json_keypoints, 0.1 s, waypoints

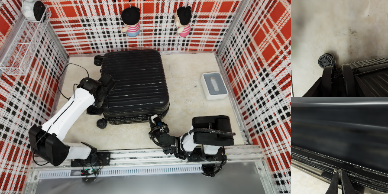R 174 -19 105, 89 43 -15, 44 -90 0, 8. L 212 265 187, 17 35 -92, 99 -3 17, 46. Camera -166 17 930, 50 -1 -86, -4 -100 -1
{"right": {"points": [67.5, -70.7, 123.2, 168.0, -6.0, 105.5, 180.3, -31.1, 105.5]}, "left": {"points": [192.3, 222.3, 297.3, 244.8, 263.4, 192.3, 179.9, 265.7, 181.3]}}

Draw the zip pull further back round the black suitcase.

{"right": {"points": [66.6, -89.1, 123.8, 172.1, -33.4, 107.2, 179.9, -51.8, 107.5]}, "left": {"points": [192.3, 222.2, 297.1, 222.9, 264.0, 188.3, 202.3, 264.9, 184.9]}}
